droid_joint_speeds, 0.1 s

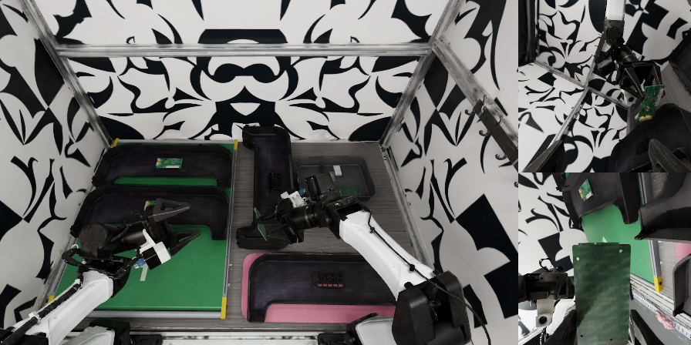R joints 21 80 59 -35 -54 57, 254 -66 213, 3 87 -50, -31 -47 -83, 46. L joints -8 62 22 62 66 44, 227 112 296, 23 -96 13, -41 -22 -89, 72. Camera -104 -43 911, 61 -1 -79, -1 -100 1

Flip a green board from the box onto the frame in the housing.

[0.21, -0.42, -0.40, 0.72, -0.24, 0.95, 0.56, -0.13, -0.05, -0.02, -0.06, -0.02, 0.02, 0.20]
